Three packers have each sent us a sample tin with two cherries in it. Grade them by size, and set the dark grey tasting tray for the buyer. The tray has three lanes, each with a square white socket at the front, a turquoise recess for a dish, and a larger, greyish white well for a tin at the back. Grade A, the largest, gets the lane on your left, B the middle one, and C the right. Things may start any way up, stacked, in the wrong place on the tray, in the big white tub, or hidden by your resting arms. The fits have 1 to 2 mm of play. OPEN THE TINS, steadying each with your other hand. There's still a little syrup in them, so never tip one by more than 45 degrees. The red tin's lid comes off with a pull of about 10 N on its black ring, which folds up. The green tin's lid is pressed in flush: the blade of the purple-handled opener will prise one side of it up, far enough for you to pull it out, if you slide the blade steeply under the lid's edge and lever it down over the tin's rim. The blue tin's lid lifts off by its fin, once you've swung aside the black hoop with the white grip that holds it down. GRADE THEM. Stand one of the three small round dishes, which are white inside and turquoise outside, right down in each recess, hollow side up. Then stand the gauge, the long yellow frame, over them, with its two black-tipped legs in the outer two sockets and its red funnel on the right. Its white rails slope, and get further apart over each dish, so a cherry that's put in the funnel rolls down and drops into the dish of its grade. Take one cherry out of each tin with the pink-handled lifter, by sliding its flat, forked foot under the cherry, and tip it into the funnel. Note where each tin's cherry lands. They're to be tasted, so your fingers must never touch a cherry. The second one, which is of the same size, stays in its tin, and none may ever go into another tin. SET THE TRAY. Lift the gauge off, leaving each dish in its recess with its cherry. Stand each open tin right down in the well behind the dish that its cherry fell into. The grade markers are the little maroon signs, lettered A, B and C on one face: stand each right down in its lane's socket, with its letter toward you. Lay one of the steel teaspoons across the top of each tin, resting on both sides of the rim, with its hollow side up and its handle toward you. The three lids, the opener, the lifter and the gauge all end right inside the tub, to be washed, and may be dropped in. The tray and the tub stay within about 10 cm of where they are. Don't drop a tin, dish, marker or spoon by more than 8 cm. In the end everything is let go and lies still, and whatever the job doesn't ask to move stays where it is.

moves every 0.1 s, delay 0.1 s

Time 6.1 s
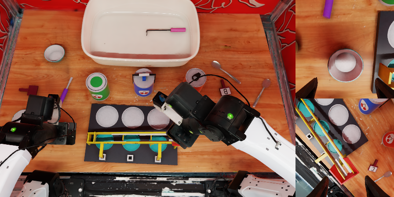C567 R523667296480596519558496581058 L432698300501597526600500497089

R458516493497471501500
R463519495497472502500
R468520495498474502500
R474518495498477502500
R479517495498481502500
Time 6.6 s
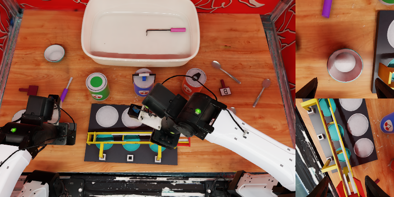C567 R511673295477597510533498594058 L432698300501597526600500496089

R484518496498484502500
R488517496498486502500
R491517495497488501500
R492519494496489500500
R493519494496490499500
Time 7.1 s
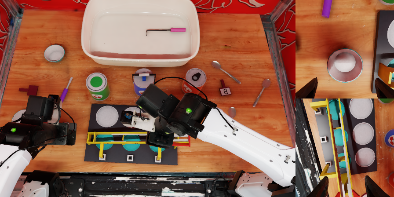C567 R506677295474596507515497599058 L432698300501597526600500496089

R494520494496490499500
R495518494496491500500
R496515494496493500500
R497512494496495500500
R498511494496496500500
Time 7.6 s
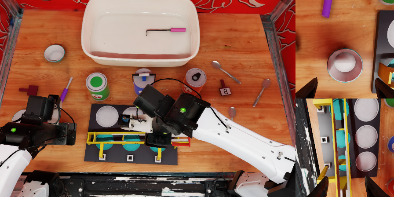C567 R505680295474596505508497600058 L432698300501597526600500496089

R498511494496497500500
R499511494496497499500
R499509495496498499500
R499506497
R500502498
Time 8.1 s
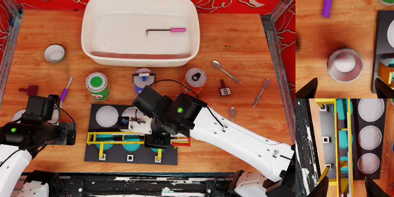C567 R504682294474597502506500600058 L432698300501597526600500496089

hold
hold
hold
hold
R499507500501500499500
R497513499501499498500
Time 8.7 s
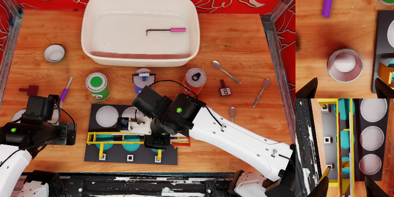C567 R504683294474597500505501600058 L432698300501597526600500496089

R495519499
R493520500
R493518502
R493514503
R494511504
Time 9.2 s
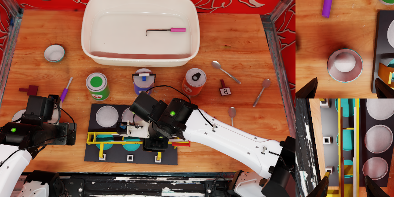C567 R503690292476597499503502600058 L432698300501597526600500496089

R495510503
R495509503
R495509503
R495510503
R497508502
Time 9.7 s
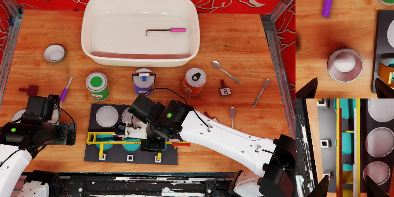C567 R502693293475597499503502600058 L432698300501597526600500496089

R498505502
R498502502
R499501502
R500502501
R500502501
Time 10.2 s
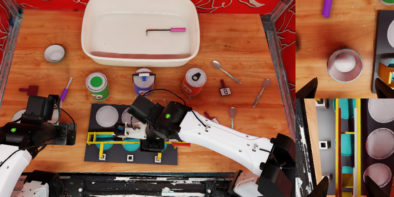C567 R501694293475597499503501600058 L432698300501597526600500496089

hold
hold
hold
hold
hold
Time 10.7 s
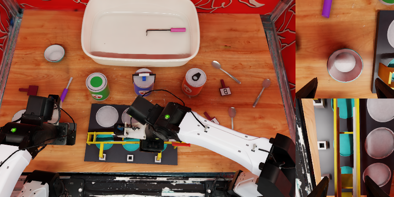C567 R501695293476597501504500600058 L432698300501597526600500496089

hold
R500500500500500500460
R500500500500500500460
R500500500500500500461
R500500499499500500465
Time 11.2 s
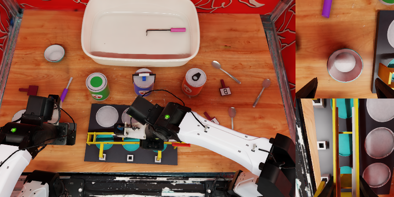C567 R501695293476597501504500600036 L432698300501597526600500496089

R500500500499500500465
R500500499499500500465
R500487499
R500475499
R501459498500501501490
R502447497500502501490
R510440487500506501490
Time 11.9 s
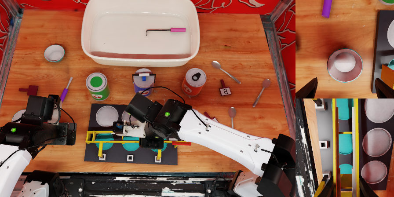C567 R501691294476597501504500600036 L432698300501597526600500496089

R519435477500509501490
R532444471500510501490
R539452470500511501490
R542462473500511501490
R531476482500508500490
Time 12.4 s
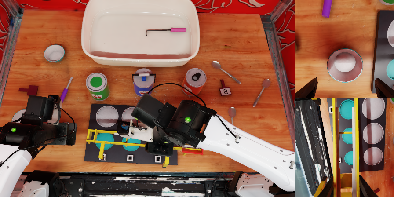C567 R507671286475597503513501599036 L432698300501597526600500496089

R535485488500508500490
R540489494500509500490
R548488495501510500490
R550486504502510501490
R549489510502509502490
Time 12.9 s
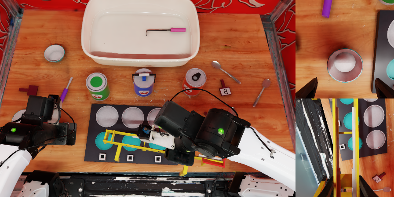C567 R518668281477597504522502598036 L432698300501597526600500496089

R548495515501508501490
R533497508501504500490
R529498508501501501490
R530499512501501502490
R536500517501503502490
